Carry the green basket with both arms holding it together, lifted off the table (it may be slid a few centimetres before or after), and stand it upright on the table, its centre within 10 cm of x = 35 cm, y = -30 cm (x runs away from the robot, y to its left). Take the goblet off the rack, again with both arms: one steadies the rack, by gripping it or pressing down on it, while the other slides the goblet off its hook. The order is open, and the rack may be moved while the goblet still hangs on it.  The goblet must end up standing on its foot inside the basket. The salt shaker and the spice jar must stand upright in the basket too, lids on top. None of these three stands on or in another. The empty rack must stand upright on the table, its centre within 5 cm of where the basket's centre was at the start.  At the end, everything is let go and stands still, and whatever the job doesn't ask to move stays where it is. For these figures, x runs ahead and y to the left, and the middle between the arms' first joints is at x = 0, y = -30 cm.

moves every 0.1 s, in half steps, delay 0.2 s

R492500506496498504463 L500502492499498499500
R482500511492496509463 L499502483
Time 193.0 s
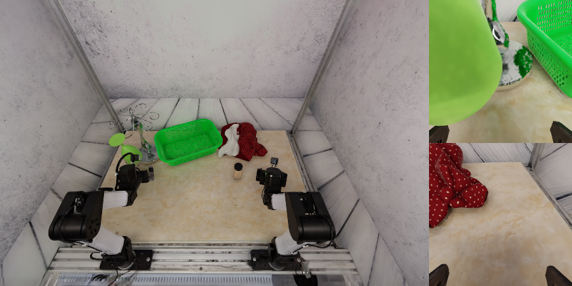C549 R570702380527545585596492474096 L401701384490545589599506508095

R462488530488492516479 L506502473495490493462
R444470549487490523500 L511494470494484489462
R450470544491490522500 L509486478497484489480
R445478540487490523500 L512486484495480487500
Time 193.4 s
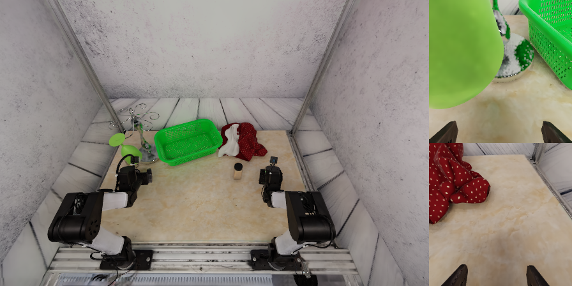C549 R567702383523550583597495476059 L402703381489549587599505510058

R444490535480490525500 L514492488491476483500
R432482549479486529500 L521486492491472481500
R447484538484490523500 L513478501495476485500
R445490534484490523500 L509470505496472483500
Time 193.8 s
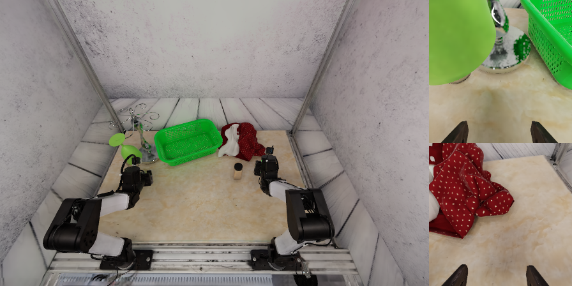C549 R559696391512556582598505482059 L406703378486554583599499517058

R438498533480488525500 L513472506495470482500
R427490548480486528500 L520468510493468481500
R441486538487490523500 L515472508495474485500
R439490534487490523500 L509478505492472485500
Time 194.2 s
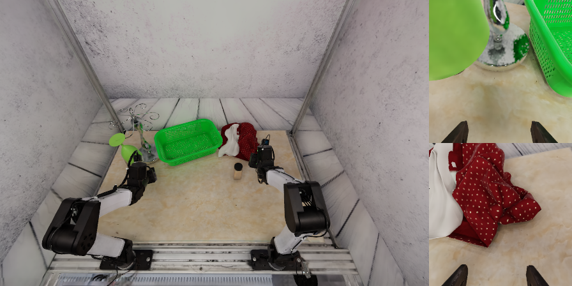C549 R551694398501563578598514487059 L410700380482558580596492527058

R434496534483488525500 L509484505488472484500
R422494548483486528500 L518480510488470481500
R435492536487490523500 L513482509489476485500
R434494532486490522500 L512486505489474485500
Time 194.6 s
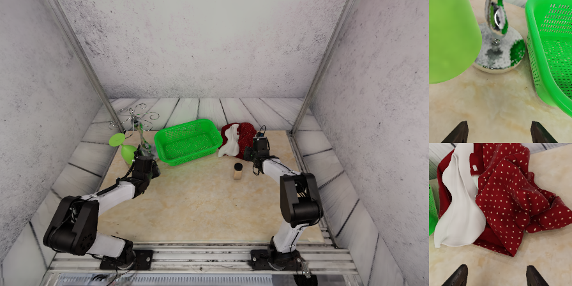C549 R542692405490567574597525491059 L414696382479562576591485538058

R431496535483488525500 L510490504485472484500
R420492549483486528500 L518482510486470482500
R437494534486488522500 L512484508489476488500
R433498529483488522500 L510486507488474486500
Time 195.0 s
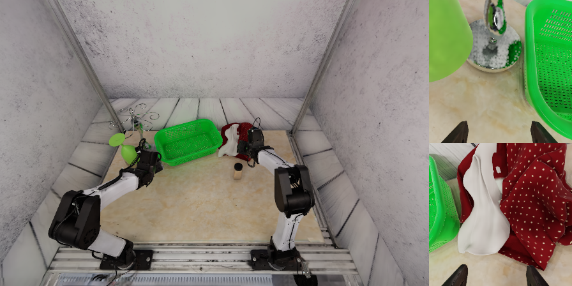C549 R533691413479569569594535494059 L417693385477568570585479548058

R429498530481488524500 L510490507487472485500
R423496541483488525500 L515484513487472485500
R436500529486490522500 L512486508489476488500
R446504518487490518500 L509490502490480491500
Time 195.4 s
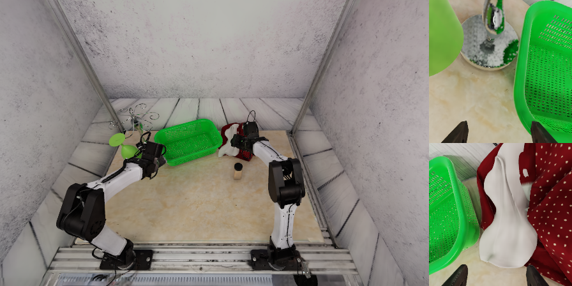C549 R524689420468570564590544497059 L421690388476572565578474557058

R453502517487492515500 L504494498488482492500
R456498522489492515500 L506494503490484493500
R458498516491492513500 L507492504493486493500
R464502510492494512500 L507494501494488495500
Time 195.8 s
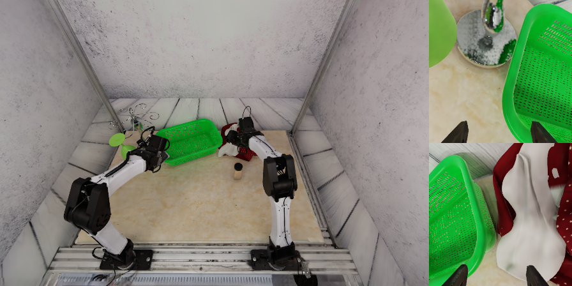C549 R517689424460570559586550498059 L423688390475576560571472564058

R469502507492494509500 L506496500494490495500
R471500509493494507500 L506496503496492496500
R474498511496496507500 L506494505497494497500
R474498511497496506500 L507492507497494497500
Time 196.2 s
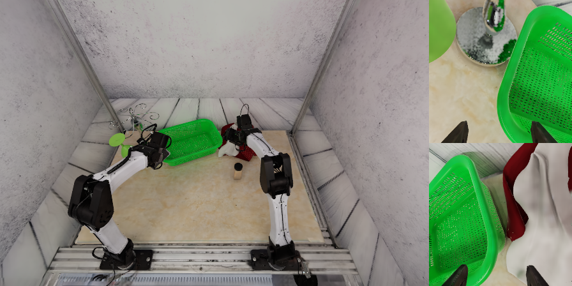C549 R514689426456570557584554498059 L424687391475578558567471568058

R475500510497496506500 L507492507497496497500
R479500508497496506500 L506494503
R483502504 L503498500
R486502501
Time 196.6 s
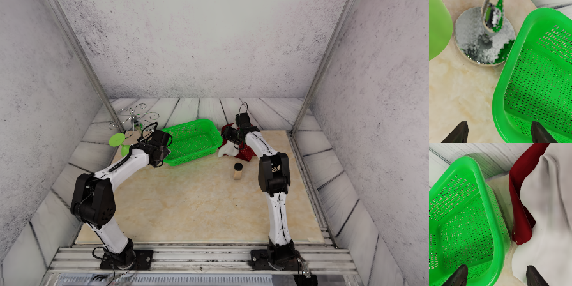C549 R512689428454569556583556499059 L425686392475578558566470569058

R487500502
R487500502
R487500502
R490502502
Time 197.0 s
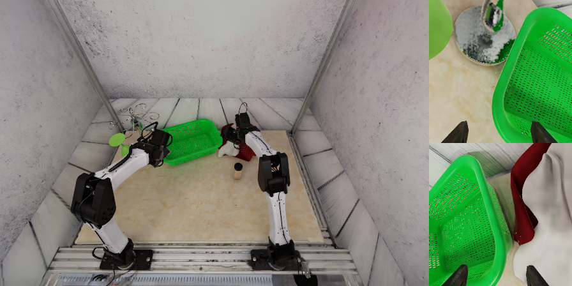C549 R512689428454569555583556499059 L425686392475578557565470570058

R492502500
R496500499
hold
hold
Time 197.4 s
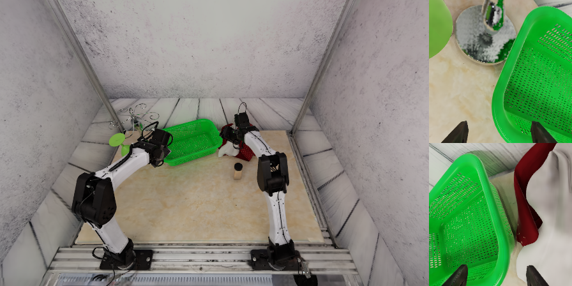C549 R510689428453569554582557499059 L425686392475579556565471570058

hold
R499504504 L500504506
R496510507 L502512510
R487526515501502499500 L502530518
R481538518 L503542527504500498500
R483536519 L501538525
R486530522504504498500 L500538521
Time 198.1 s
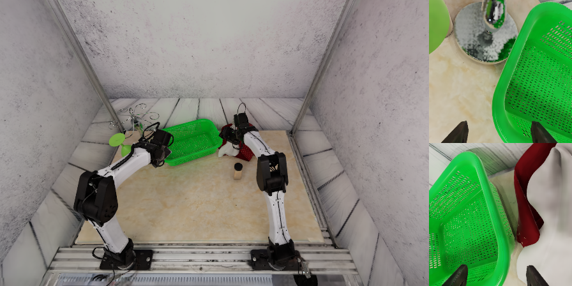C549 R509692429452570553582557498059 L426689394475579555565472570058

R493518526508506500500 L499536516503502500500
R496508526510506498500 L499536513
R497506524510504498500 L498534509
R497508521510504498500 L496530507
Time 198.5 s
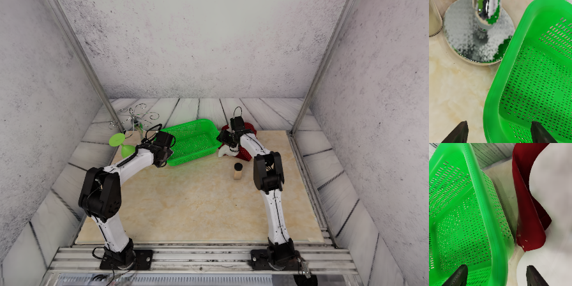C549 R506698430452571552582557497059 L427694397475578557565470570058

R498508520507504498500 L495526506
R498508520507504498500 L493526505
R497512519507504498500 L493528502
R498510517507504498500 L492528500
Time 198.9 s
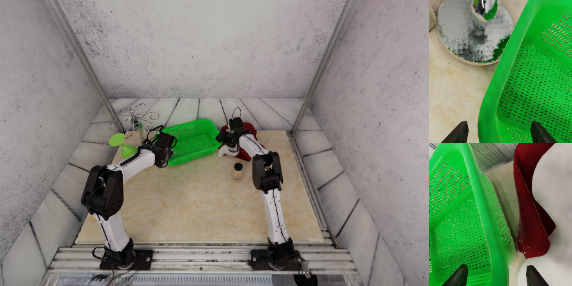C549 R505700431452570553582557498059 L427696398476578557565469569058

R499506516507504498500 L490524499
R502502513506504497500 L491520498
R505500513506504497500 L491516498
R505500513506504497500 L490516496
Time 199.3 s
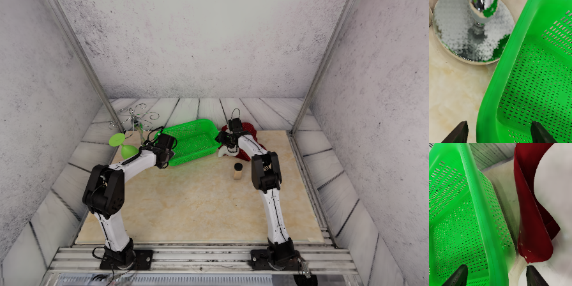C549 R504701431452570553582557498059 L427698398476578558565469569058

R505498513504504498500 L490516496
R503498511 L490516496
R502498507504502498460 L491512498496502502460
R502498504503500500460 L496506499499502501460
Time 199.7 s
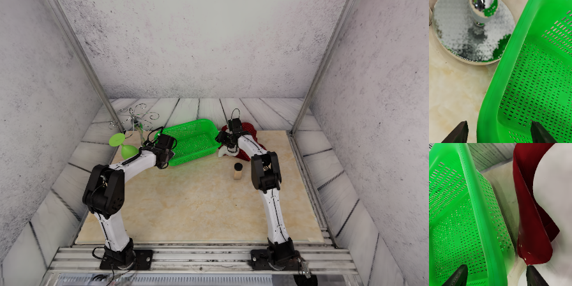C549 R504702432453570554582557498059 L426699398476578557565470569058

R501498501503500500461 L500502500499502501460
R501500499500500500481 L501500499499502501480
R501502499500500500483 L501500499499502501481
R500500497500500500483 L501500499499502501481
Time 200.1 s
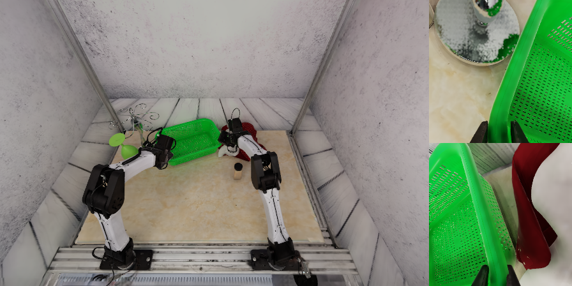C549 R504701433454569555582556498019 L426700398475579557566470569020

R500500497500500500483
hold
hold
hold
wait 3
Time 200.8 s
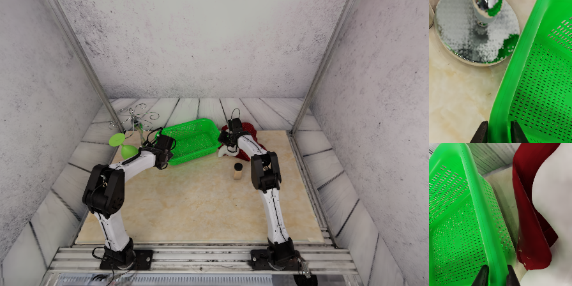C549 R504701433454569556582557498018 L426700398475578557566470569020

hold
hold
hold
hold
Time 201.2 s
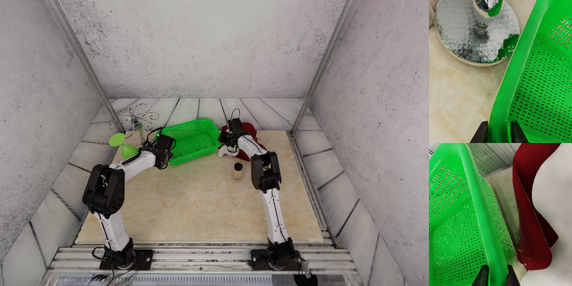C549 R504701433454569556582557498018 L426700398475578557566470569020

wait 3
R501496496497498497490 L501496499
R504490493 L503492497499500499490
R507468490495498493490 L504478493497500494490
R511448485495498487490 L505466491497500492490
R512414478496498483490 L509446481498500487490
R511386473500498482490 L509428473501500484490
R509366454505498486490 L505410453504498487490
R510352441511500488490 L507394442507500490490
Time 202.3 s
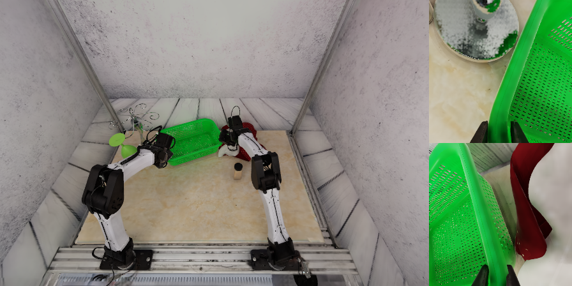C549 R505697431458574552585552494018 L427698396480582553565470570020

R515350424515502495490 L509384427510500495490
R515362411517502499490 L507388415510500501490
R512398409516502503490 L504410409507500504490
R504424418516500506490 L497428411507498507490
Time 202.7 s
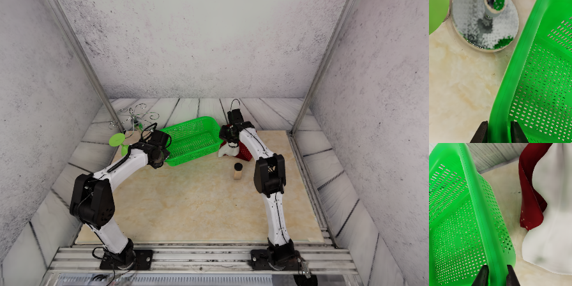C549 R508680418462576552587549492018 L428684386484583553565468569020

R497444432516498506490 L493444421508496510490
R495452437517498508490 L492452425510496509490
R495452437519498509490 L492454425513496509490
R495452437519498509490 L492456425513496509490
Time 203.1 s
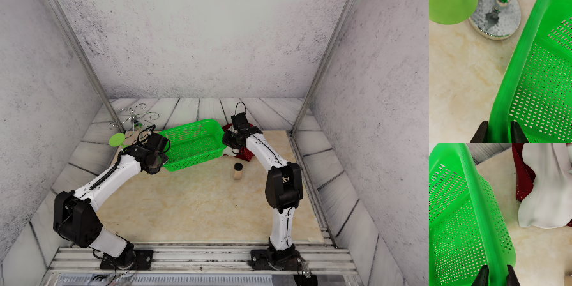C549 R510676403462576552585551488018 L430677372484583553568471567020

R497452435520500507490 L494458427515496508490
R497458435520500507490 L494464430515496508490
R498466434519500506490 L494472430513496506490
R497470435517500505490 L494480430513496506490
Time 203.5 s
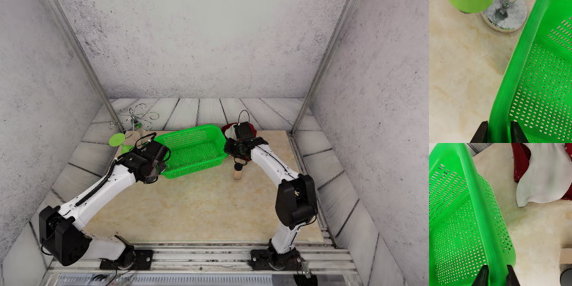C549 R512675388460575553583554487018 L430674360482582554570473566020

R497474438519500503490 L492486431513496504490
R497478438517500502490 L492492431513496504490
R498484436517502502490 L494498432513496504490
R500486438518502500490 L495502434514496502490
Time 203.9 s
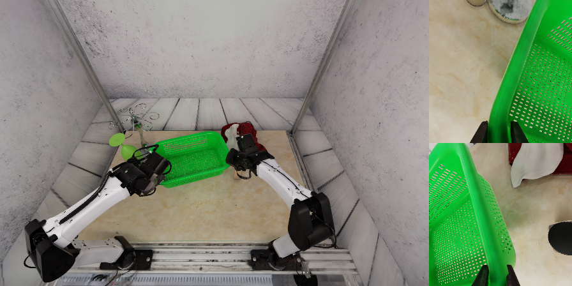C549 R513676374460574555582555485018 L431674347482582555572474564020

R500490438517502499490 L495506437513496501490
R499498442517502499490 L496516439513496501490
R497506444517502499490 L497524444513496498490
R496508456517502499490 L498526452513496498490
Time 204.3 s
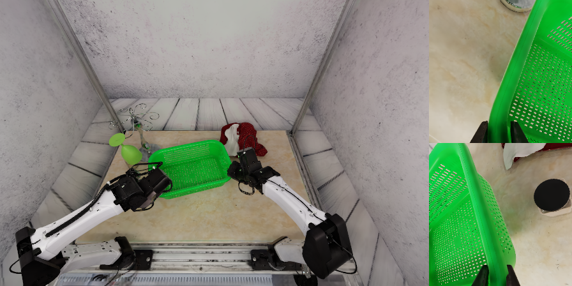C549 R515679360461573556581556484018 L432676335482581556574473562020

R495516466517500499490 L500536462513496498490
R494524473518500500490 L501546469514496496490
R492520485518500500490 L500542479514496496490
R491520495518498500490 L501542490514496496490
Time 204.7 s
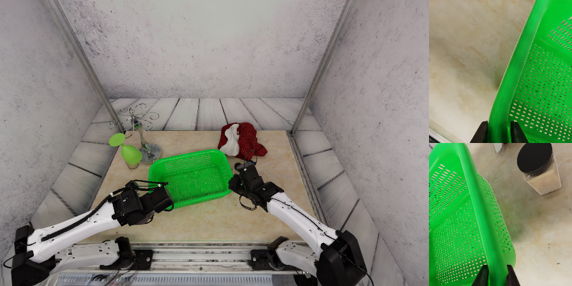C549 R516687349462573557581556482018 L433684326483581556575474560020

R488512508520498499490 L500534500514496496490
R488512511520496499490 L499534504514496496490
R488502513520496499490 L502524507515496495490
R488496516520496499490 L502516510515496495490
